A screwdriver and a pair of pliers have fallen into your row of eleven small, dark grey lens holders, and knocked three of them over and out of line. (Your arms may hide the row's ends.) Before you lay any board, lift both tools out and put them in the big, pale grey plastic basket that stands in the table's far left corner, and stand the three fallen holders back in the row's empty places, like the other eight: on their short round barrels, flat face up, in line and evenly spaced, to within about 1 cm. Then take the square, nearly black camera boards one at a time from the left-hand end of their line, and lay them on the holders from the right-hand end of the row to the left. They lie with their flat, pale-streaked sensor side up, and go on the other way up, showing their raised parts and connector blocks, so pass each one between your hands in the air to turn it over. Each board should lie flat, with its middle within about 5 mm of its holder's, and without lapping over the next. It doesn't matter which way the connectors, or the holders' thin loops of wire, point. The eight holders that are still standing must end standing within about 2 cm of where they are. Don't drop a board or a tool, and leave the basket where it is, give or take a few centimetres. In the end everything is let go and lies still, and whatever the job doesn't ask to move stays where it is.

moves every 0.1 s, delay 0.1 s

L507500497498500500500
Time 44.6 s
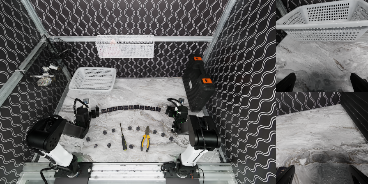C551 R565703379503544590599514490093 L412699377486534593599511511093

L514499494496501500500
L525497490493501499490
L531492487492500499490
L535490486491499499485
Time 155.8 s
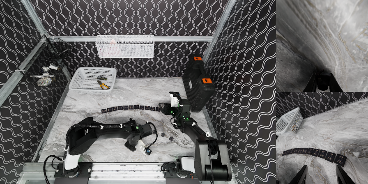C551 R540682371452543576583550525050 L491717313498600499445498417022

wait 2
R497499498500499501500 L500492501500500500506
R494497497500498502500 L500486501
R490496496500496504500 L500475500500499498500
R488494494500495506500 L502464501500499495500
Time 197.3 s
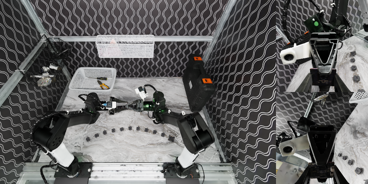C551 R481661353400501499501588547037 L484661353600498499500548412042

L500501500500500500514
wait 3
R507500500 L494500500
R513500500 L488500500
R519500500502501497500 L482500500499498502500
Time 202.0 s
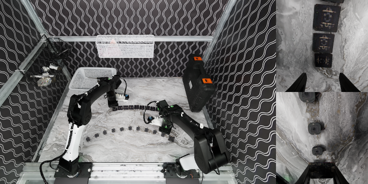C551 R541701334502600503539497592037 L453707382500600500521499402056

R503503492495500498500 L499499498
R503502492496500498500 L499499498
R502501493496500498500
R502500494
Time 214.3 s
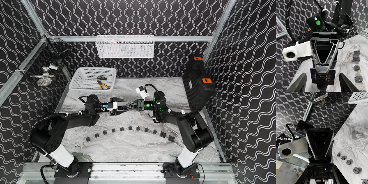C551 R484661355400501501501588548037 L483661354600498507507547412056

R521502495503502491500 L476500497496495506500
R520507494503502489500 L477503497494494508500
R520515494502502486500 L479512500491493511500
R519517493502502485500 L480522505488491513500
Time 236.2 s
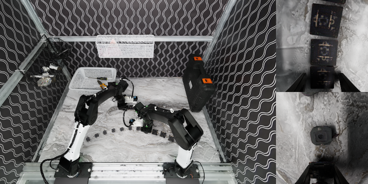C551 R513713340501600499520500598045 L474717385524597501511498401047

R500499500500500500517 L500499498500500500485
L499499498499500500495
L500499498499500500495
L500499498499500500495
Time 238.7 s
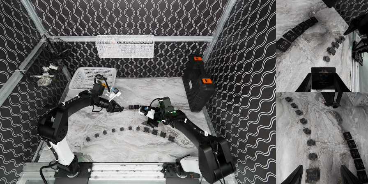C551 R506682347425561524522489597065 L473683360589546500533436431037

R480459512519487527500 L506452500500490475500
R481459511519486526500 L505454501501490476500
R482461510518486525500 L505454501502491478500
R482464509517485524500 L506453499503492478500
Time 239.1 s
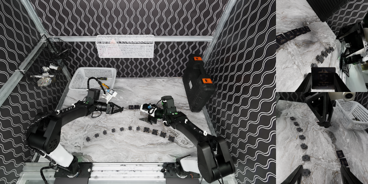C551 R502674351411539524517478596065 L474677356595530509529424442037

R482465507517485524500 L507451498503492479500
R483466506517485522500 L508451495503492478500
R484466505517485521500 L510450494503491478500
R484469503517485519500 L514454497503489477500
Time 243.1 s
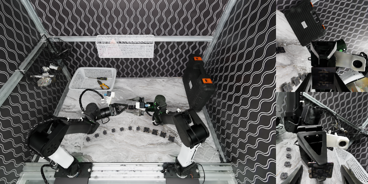C551 R482660354400493499503451587065 L484661353595491530506412453037

R504502494
R504502494
R503500495
R502498496
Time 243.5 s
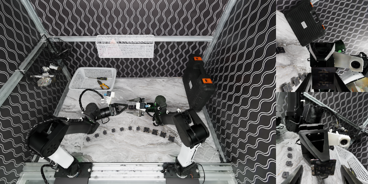C551 R483661353400494499502452588065 L484661353595491530506412452037

R502496497
R501497498
hold
hold
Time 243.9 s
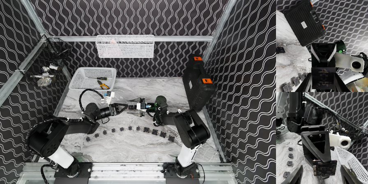C551 R483660352400494498502452587065 L484661353595491530506412452037

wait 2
R498500502
R495499504
R495499505
R495499505
R496499506
R496499506
R496499506
R496499506
R497500505
R498504504
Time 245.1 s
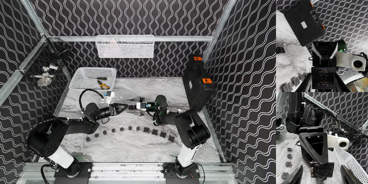C551 R483659353400493498502450587065 L484661353595491530506412452037

R498505503
R498504502
hold
hold
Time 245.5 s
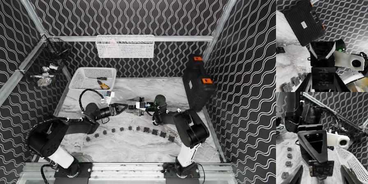C551 R482660354400494499502452588065 L484661353595491530506412452037

hold
hold
R501499500500500500466
R501499500500500500466
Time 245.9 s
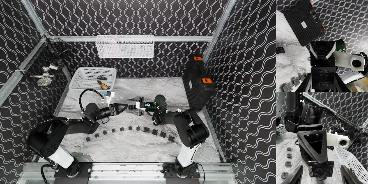C551 R482660354400494499502452588052 L484661353595491530506412452037

R501499500500500500480
hold
hold
hold
R501499500500500500506 L500501500500500500521
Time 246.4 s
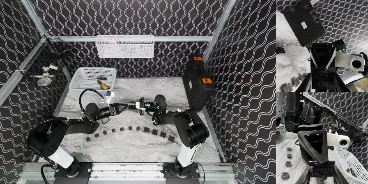C551 R482660354400494499502452588037 L484661353595490530506412452037

L500500500500500500521
L500500500500500500514
hold
hold
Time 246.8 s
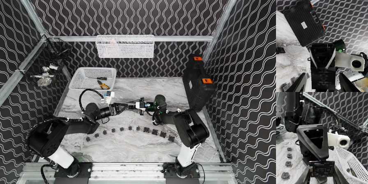C551 R482660354400494499502452588037 L484661353595490530506412452056

hold
R506500499 L499500500
R513500499 L497500500
R517501498498502497500 L495500500
R519501497495504494500 L493500499
R518503494492506491500 L491500498
R517507494490507489500 L490501497
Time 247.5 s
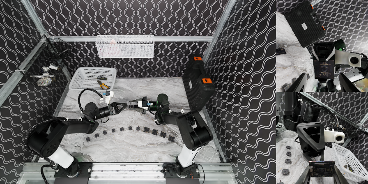C551 R487657355400497503504453588037 L482660354595490531507413452056

R517519495486510486500 L489503496
R517528496484511483500 L489505495499500502500
R514536494482512480500 L489506494499499504500
R513541492481512478500 L489506494499498505500
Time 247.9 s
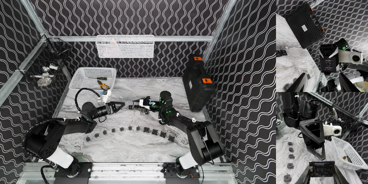C551 R492659354401510513508460592037 L478658354594489532507414450056

R511541492481512477500 L488510496499496507500
R510538491482512476500 L487517498498495509500
R507534490484510475500 L486522501497495510500
R506533489486509474500 L485524502496494511500
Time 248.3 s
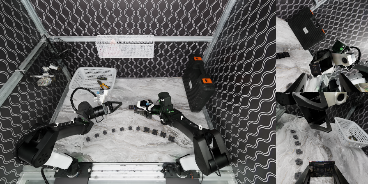C551 R494668352409535521512475596037 L474656354593492535513416447056

R507533489486508473500 L486525503496494511500
R508533488487508473500 L486525503497494511500
R509532488487507472500 L486526504497493511500
R509533489487507472500 L485527505497492511500
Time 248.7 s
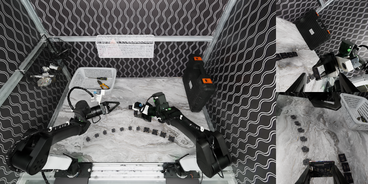C551 R495675349422559522514482597037 L470658355591499541522418447056

R509534490487506471500 L485526505497492511500
R510536489488506471500 L485526505497493511500
R510535488488505470500 L485526505497493511500
R511533488489504471500 L486526505497493511500
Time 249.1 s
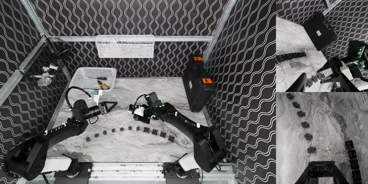C551 R495683347442580518513487598037 L466661357588505547533421448056

R511531490489504471500 L487524504498493510500
R512531490490504471500 L487523504498493510500
R512530490490503470500 L487522504498493509500
R512529490490502471500 L488521503498494508500
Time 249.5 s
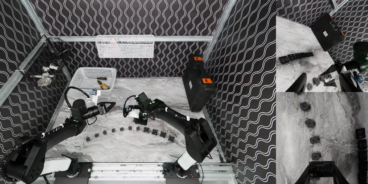C551 R496691345467593512512491599037 L462664359584511553542424449056

R512521491492502478500 L491519502497496507500
R512519492493502480500 L493518500497496506500
R511516492494502482500 L494517500497497505500
R508516494494501483500 L494515500498497505500
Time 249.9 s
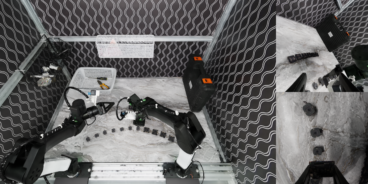C551 R497695345486599508511494599037 L460665360582515556547427451056

R507516493495500485500 L495515500498498504500
R508515493495500487500 L495515499497498504500
R508514493495500488500 L495514499497498504500
R506514494495500489500 L494515499497497504500
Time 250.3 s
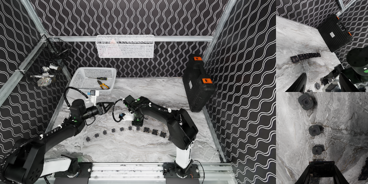C551 R497699345497600506510494599037 L459666361580516557549428451056

R505512494496500491500 L495514499498498504500
R505510493496500493500 L496513499498498503500
R505507493497501495500 L497513499497499503500
R504505494497501497500 L498513498497499502500
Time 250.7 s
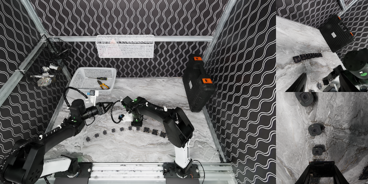C551 R497701345502600505510495599037 L458666361579517558551429451056

R503505494497500497500 L498513498497499502500
R503505494496500497500 L498512498497499502500
R503505494497500497500 L498511498497499502500
R502504495497500498500 L499509498
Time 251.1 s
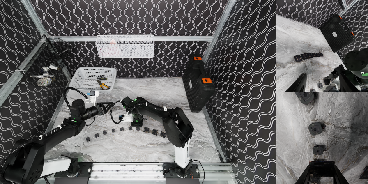C551 R498701344504600503510496599037 L458668361579519559552429453056

R501502497 L500506499
L500503499
hold
hold
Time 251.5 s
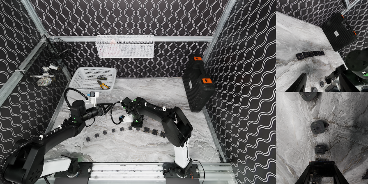C551 R498702343505600502510498599037 L457670360578520559553429454056

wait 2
R493505506502500503500
R487511510504500506500
R487510510504500506500
R493515505502500504500
R499519499
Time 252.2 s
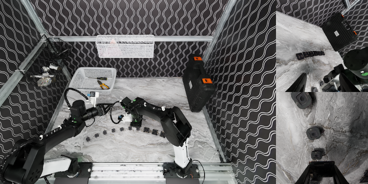C551 R496703346502600506510494599037 L457670360578520559553429454056

R503522495498500500500
R504520495497500499500
R502516496
R502514496
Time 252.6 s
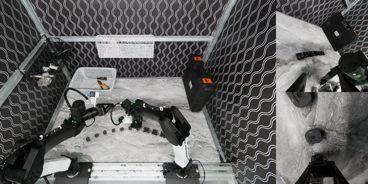C551 R496708345503600504510496599037 L457670360578520559553429454056

R503514495498500500500
R503512496
R504511495
R505510493
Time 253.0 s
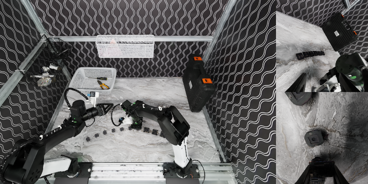C551 R497710344504600503510496599037 L457670360578520559553429454056

R505509493498500500500
R503506496
R501503498
R501503498
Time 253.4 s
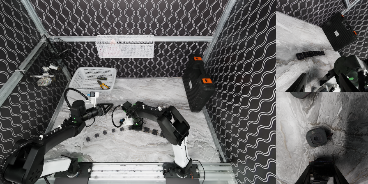C551 R498712343505600502510497599037 L457670360578520559553429454056

R501503498
R501503498
R501502497
R500501497
hold
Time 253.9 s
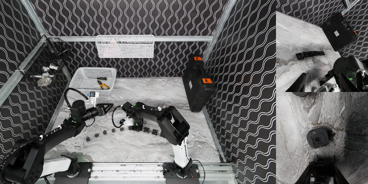C551 R498713342505600501510498600037 L457670360578520559553429454056

R499498500
hold
hold
hold
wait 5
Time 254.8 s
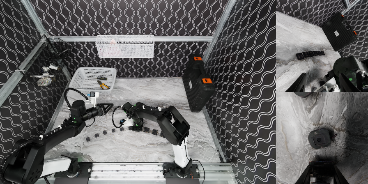C551 R498713342504600501510499600037 L457670360578520559553429454056

hold
hold
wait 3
R501500501500500499526
R501500501500500499526
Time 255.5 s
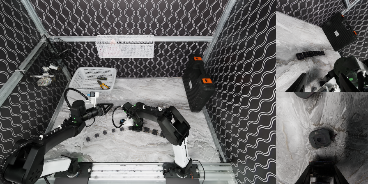C551 R498713342504600501510498600045 L457670360578520559553429454056

R501500501500500499517
hold
hold
hold
R500494501
